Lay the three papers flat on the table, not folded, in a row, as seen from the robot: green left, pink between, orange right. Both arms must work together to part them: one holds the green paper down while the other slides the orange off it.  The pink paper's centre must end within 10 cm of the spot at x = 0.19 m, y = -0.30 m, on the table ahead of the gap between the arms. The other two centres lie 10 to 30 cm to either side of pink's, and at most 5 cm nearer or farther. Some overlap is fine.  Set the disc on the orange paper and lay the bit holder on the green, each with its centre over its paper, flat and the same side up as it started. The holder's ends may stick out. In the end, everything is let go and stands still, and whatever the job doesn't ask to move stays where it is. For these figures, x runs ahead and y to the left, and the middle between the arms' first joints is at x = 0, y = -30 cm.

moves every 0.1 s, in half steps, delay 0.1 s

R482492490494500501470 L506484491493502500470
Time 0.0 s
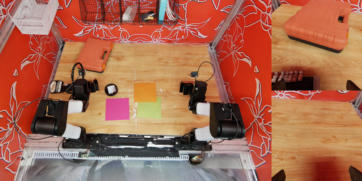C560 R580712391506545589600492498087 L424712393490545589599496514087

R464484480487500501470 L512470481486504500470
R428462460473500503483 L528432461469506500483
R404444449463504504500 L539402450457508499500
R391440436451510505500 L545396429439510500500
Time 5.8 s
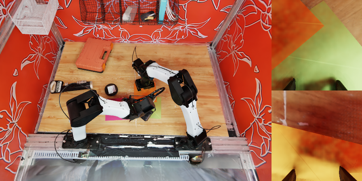C560 R510730387497600504596501529058 L515730350536584541576499435057

R508512495 L490510499
R508512495 L489510497
R508512495 L491508496
R508510495 L491508496
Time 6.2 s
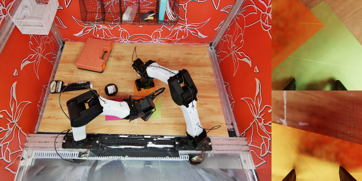C560 R510730387497600504596501529058 L515730350536583542576500435057

R508512495 L492508495
R508512495 L492508495
R508512495 L492508495
R508512495 L493506497
R508512495 L493506497
R508512495 L493506497
R508512495 L493506497
R508512495 L495506496
R508510495 L495506496
R506510517 L495506496
R506510539 L493506497
R504510571 L493506497
R502510600 L493506497
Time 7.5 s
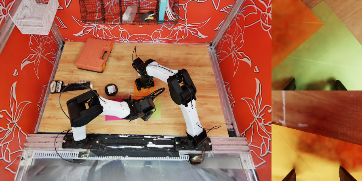C560 R510730388498600501596502529058 L515730350536583542576500435057

R520510608506502499500 L493506497
R540510598506502499500 L493506497
R570510560503504498500 L493506497
R592512534502506496500 L495506496
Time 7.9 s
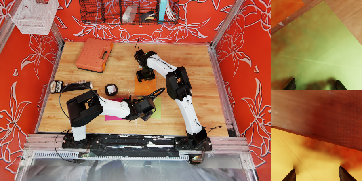C560 R512730403497600503596502527058 L515730350536583542576500435057

R607512513501508494500 L495506496
R625512507500512493500 L495506496
R634512503498512489500 L493506497
R634512499498512489500 L493506497
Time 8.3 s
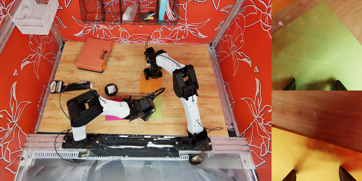C560 R525730406493600505597505524057 L515730350536583542576500435057

R631512491497510488500 L493506497
R628512486495508489500 L493506497
R628512479494508487500 L493506497
R630512473493506488500 L493506497
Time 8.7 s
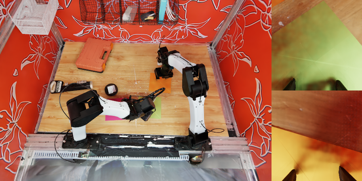C560 R541730407493600507598506519057 L515730350536583542576500435057

R624512458493504488500 L493506497
R620512444493502488500 L495506496
R601512420491498489500 L495506496
R585512402490496487500 L495506496
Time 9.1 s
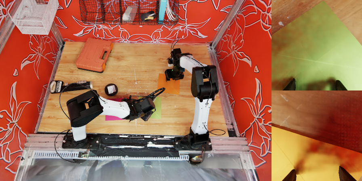C560 R558730404493599509599505516057 L515730350536583542576500435057

R561512386488494489500 L494506499
R542512375486494490500 L494506499
R523510367485494491500 L493506497
R511510363484494493500 L495506496
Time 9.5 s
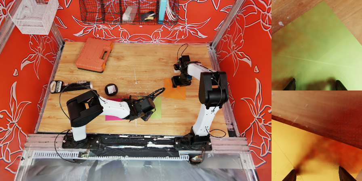C560 R566730392496599512598502520057 L515730350536583542576500435057

R500510361482496494500 L495506496
R493508361482496497500 L493506497
R487508359481498496500 L493506497
R482508358481498496500 L493506497
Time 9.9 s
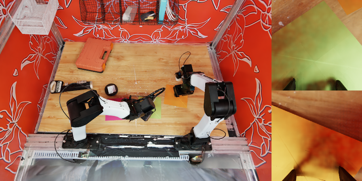C560 R567730376497599513598501521057 L515730350536583542576500435057

R484508376481498496500 L495506496
R487508393482500497500 L493506497
R493508422482502497500 L493506497
R498508437482502497500 L493506497
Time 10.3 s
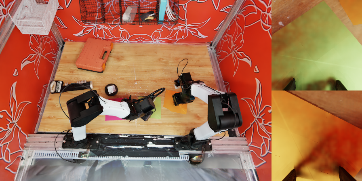C560 R565730364497599513597500523057 L515730350536583542576500435057

R500508448481502496500 L495506496
R500508451481500496500 L493506497
R501506452481500496500 L493506497
R501506452482500497500 L493506497
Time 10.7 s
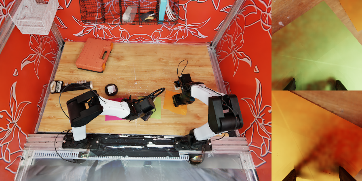C560 R564730362497599513597500522057 L515730350536583542576500435057

R501506452482500497500 L495506496
R501506452482500497500 L495506496
R512506443483488496500 L495506496
R521506432482474494500 L493506497
R529506425482466494500 L493506497
R532506426482462494500 L493506497
R526506436481472496500 L493506497
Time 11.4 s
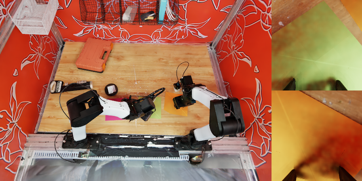C560 R565730359495599513595500532057 L515730350536583542576500435057

R518506446482482494500 L493506497
R513506457482490494500 L493506497
R512506459484494493500 L495506496
R512504459484498493500 L495506496
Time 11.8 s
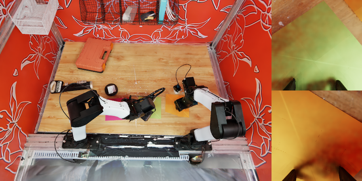C560 R567730357495599511591500540057 L515730350536583542576500435057

R512504462485498495500 L495506496
R512504462485500495500 L493506497
R512504462485500495500 L493506497
R508486479495500496500 L500484500501500497500
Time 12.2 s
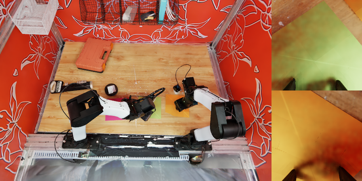C560 R567730356495599511591500541057 L515730350536583542576500435057

R504468495505500497500 L506464501504500491500
R503426501508500497500 L510420505507500484500
R501386513512500500500 L517378508511500479500
R479374530517498501530 L510358508511496476500
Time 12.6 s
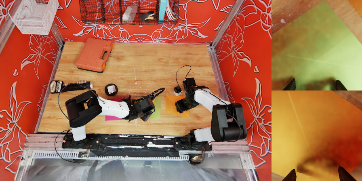C560 R567727353496600507591501541057 L513729349534585541576501435057

R456384535518496503530 L510346513514492473500
R408434527514488508517 L471378511518480472500
R373468527514484510500 L435412505522468475500
R347484542518484514500 L393446499523458476500
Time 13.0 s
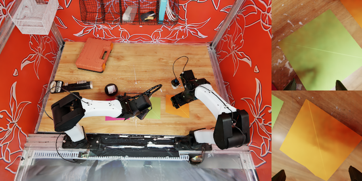C560 R559714356494599513588500548086 L506718348533583545579502438057

R332486560523486518500 L376462495522452479500
R323480575531488523500 L380462500524450473500
R316476582533488526500 L383458502527448471500
R313474582534488528500 L399460504527452471500
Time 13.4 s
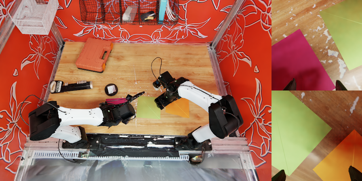C560 R535718359489599512579502561086 L481720344521580556589508455057

R308472582532486529500 L411464504525456472500
R306472579534486531500 L440464509522464475500
R304470578534484531500 L460466511518470477500
R305470573532482532500 L490464514514480477500
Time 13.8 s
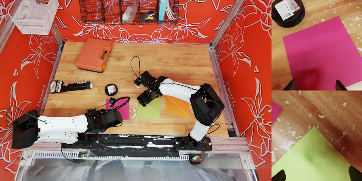C560 R509721366479596518572503570086 L463720342512575565596509473057

R302468572531482530500 L508464514512486478500
R318464567528482530500 L521462515511492476500
R332462560527484528500 L526462515511494476500
R372460547522488524500 L528462515511496476500
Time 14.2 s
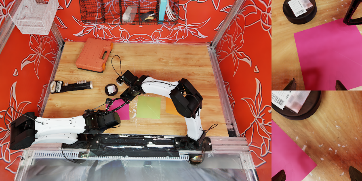C560 R482723373469592522563502577086 L460720342508574567597510478057

R397460539520490521500 L530462514511496476500
R431460529516494518500 L529466512510496478500
R451458524515496517500 L525472510507498481500
R462458519514496515500 L520480509504498488500
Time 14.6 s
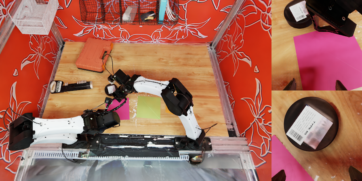C560 R472724376464590524560502580086 L461718343511571569598505480057

R465458520513498513500 L515484505502500492500
R465458520513498513500 L509490504
R465458520511498514500 L504496502
R468462517511498514500
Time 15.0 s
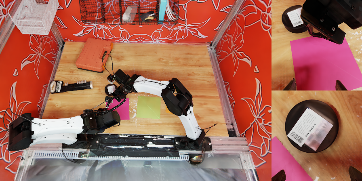C560 R470723377463589525559502581086 L463716344514570570598500480057

R477472512508498509500
R487484506505500504500
R494488501
R499494503
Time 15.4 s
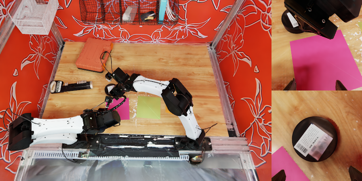C560 R467719378459586528558501581086 L464715344514569570598500480057

hold
R504500500
R504500500
hold
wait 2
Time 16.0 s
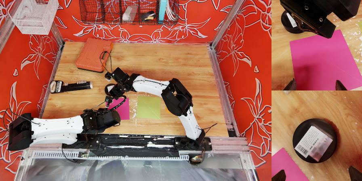C560 R466719379459586529558501581086 L464715344515570570598500480057

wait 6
R492516503
R483530506
R475544509
R467556511
R472554508
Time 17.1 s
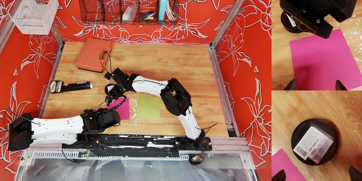C560 R466721379459587529559501581086 L464716344514570570598500480057

R477544505
R482524504
R484516505
R487518501
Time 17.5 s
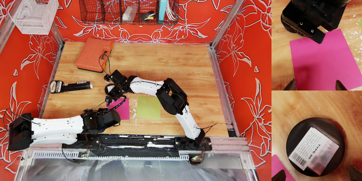C560 R464726380460587529559500581086 L464716344514570570598500480057

R490520499
R490520499
R492522498
R493520497
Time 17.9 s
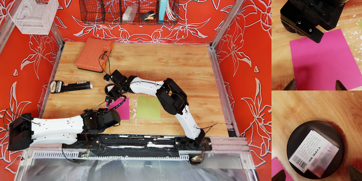C560 R463726380459586529559501581086 L464716344514570570598500480057

R494512499
R497504502
hold
hold
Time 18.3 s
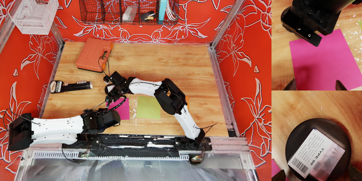C560 R463729380459587529558501581086 L464716344514570570598500480057

hold
hold
hold
hold
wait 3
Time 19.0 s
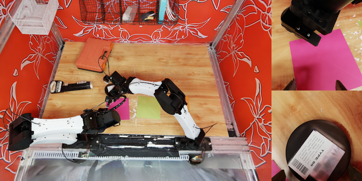C560 R462728380459586529558501581086 L464716344514570570598500480057

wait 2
R493500507
R482498513
R484500512
R497504502
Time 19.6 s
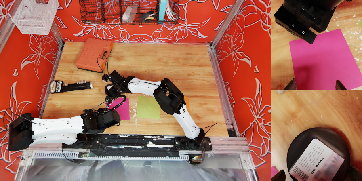C560 R460727382458585530558501581086 L464716344514570570598500480057

R507506496498500497475
R507506493496500498475
R508506495496500498478
R508506495496500498478
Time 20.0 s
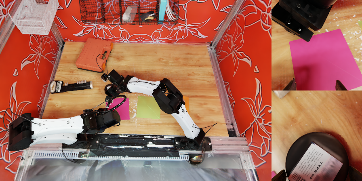C560 R459727382458585530559500581084 L464716344514570570598500480057

R507506493496498498478
R505506492
R505506492
R504482495501500502490
R502460496503500505490
R498414501510500513490
R493366504515500521490
R491330508517500523490
R483300515519500526490
R516328507515502521490
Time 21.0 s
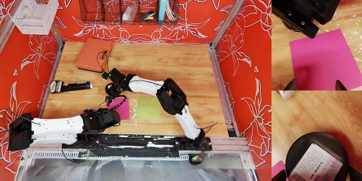C560 R461719381457585530559500581084 L464716344514570570598500480057

R550368497513506518490
R602422479507508512490
R635462475504512507490
R645476480505514508490 L502506503489500502500
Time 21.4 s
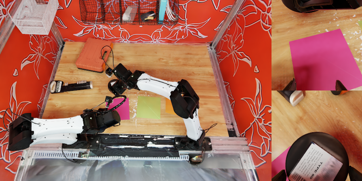C560 R472707376457585532560501580084 L464716344514570570598500480057

R635470486511514514490 L504510507477500505500
R625460488516512518490 L510520513454502510500
R620458488517512520490 L517526513435506513500
R620464488518510517490 L520534506420510512500
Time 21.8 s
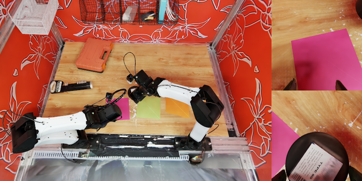C560 R501712369465588531568501573084 L463717347508579561599501485057

R622472487517510515490 L520538494415514511500
R627480484515508512490 L518552484430518509500
R629486483514506510490 L516562480447518505500
R631490479513504509490 L510560475468516501500
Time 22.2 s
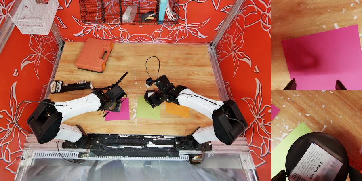C560 R525714363467587535575502566084 L466722352502595531599502486057

R634496473510502505490 L506552480482510497500
R628500467508500502490 L509538487492508495500
R623504466507498500490 L504538488495506496500
R594510469506492501490 L499532487494504499500
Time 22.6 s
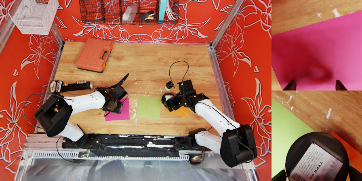C560 R551715359471587540582502557084 L467728351503598522598501482057

R571518474506488501490 L497522488494504499500
R534534483507484503490 L503516508494506499500
R510548494509482504490 L507514526496508500500
R496544505514484503490 L514512557496512500500
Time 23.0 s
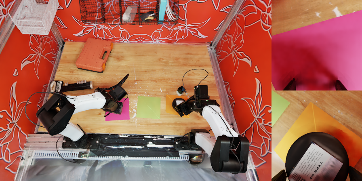C560 R564722353473589537584503554084 L467730352503598521598501481057

R491530520518488506490 L521512583498514501500
R494518528519492504490 L521512598498516501500
R494522518511494503490 L518512600498518501500
R498518508507496500490 L516512596498520501500
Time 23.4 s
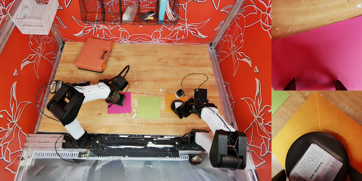C560 R564727354469587539581502559084 L470730366504598520598501478057

R498514501 L513512593496520500500
R500514496 L517512591496518500500
R500514496 L517512588494516501500
R500514496 L524514584494516501500
